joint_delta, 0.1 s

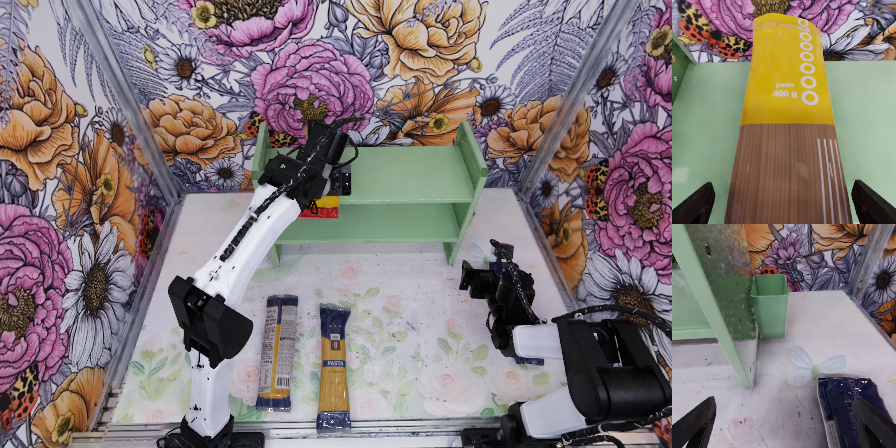R joints 0 86 19 48 5 2, 380 -322 108, 94 -8 -32, -9 -100 -1, 94. L joints -32 115 131 -60 -23 -21, 473 89 331, 77 -1 -64, -1 -100 0, 94. Camera -138 57 894, 64 -1 -77, -2 -100 0

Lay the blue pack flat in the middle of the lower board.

R439364454355439471500 L475472547442469488501
